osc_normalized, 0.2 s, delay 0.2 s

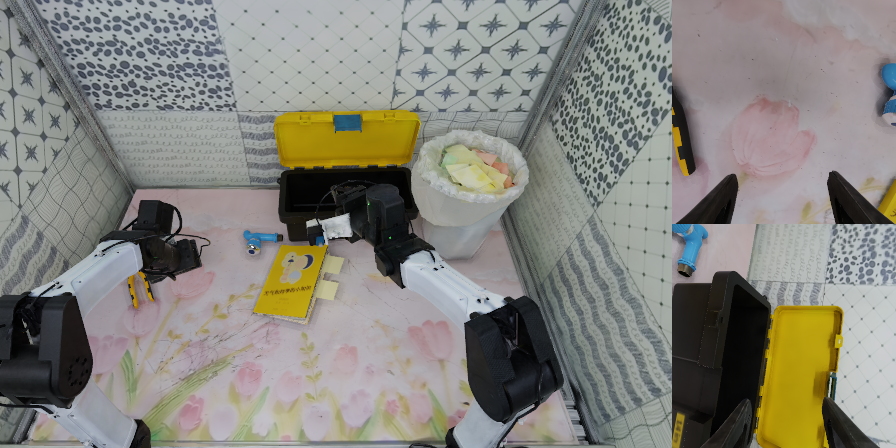R 472 -71 248, 81 50 -29, 25 15 96, 52. L 407 301 93, 42 4 -91, 33 -94 11, 64. Camera -111 -64 884, 63 0 -78, 0 -100 0

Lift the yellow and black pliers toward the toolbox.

[-0.070, 0.015, -0.018, -0.009, 0.026, 0.071, -0.09, -0.046, 0.098, -0.022, 0.023, 0.047, 0.050, -0.73]
